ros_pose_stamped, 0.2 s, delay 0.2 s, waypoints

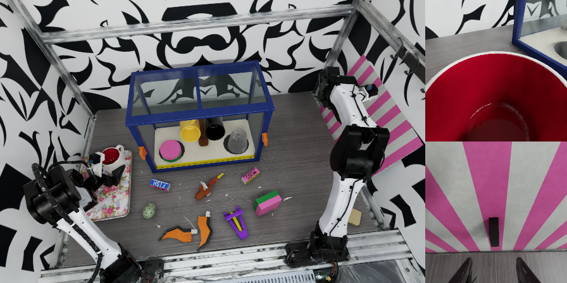R 426 -530 200, 1 -76 -65, -100 0 -1, 46. L 417 415 34, 84 -47 -28, -49 -87 0, 86. Camera -93 30 889, 56 -4 -83, -10 -99 -3
right_pose: {position: {x: 0.4262, y: -0.5296, z: 0.2002}, orientation: {x: 0.641, y: -0.642, z: 0.301, w: 0.294}}
right_gripper: {position: 0.0458}
left_pose: {position: {x: 0.4169, y: 0.4154, z: 0.0343}, orientation: {x: 0.773, y: -0.204, z: 0.581, w: 0.152}}
left_gripper: {position: 0.0859}

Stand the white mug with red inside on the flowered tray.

right_pose: {position: {x: 0.4211, y: -0.5183, z: 0.2063}, orientation: {x: 0.639, y: -0.644, z: 0.302, w: 0.294}}
right_gripper: {position: 0.0460}
left_pose: {position: {x: 0.4154, y: 0.4148, z: 0.0327}, orientation: {x: 0.775, y: -0.200, z: 0.579, w: 0.153}}
left_gripper: {position: 0.0952}
